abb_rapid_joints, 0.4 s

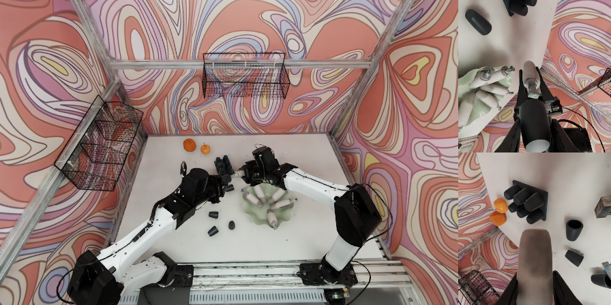R joints 37 101 72 -15 -9 107, 374 5 151, 48 55 -69, -73 -18 -65, 33. L joints -35 63 44 -9 5 -115, 290 81 221, 66 -58 -47, 63 9 77, 32. Camera -119 65 896, 63 0 -78, -1 -100 -1
T_ROB_R: MoveAbsJ [36.7,100.7,71.5,-14.7,-9.2,106.8], vmax, fine, tool0;
T_ROB_R: g_MoveTo 32.7;
T_ROB_L: MoveAbsJ [-35.1,62.8,43.7,-8.7,5.3,-115.4], vmax, fine, tool0;
T_ROB_L: g_MoveTo 32.4;

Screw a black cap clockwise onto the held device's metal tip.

T_ROB_R: g_MoveTo 0.0;
T_ROB_L: MoveAbsJ [-35.5,70.1,49.1,-8.8,6.0,-115.5], vmax, fine, tool0;
T_ROB_L: g_MoveTo 26.0;
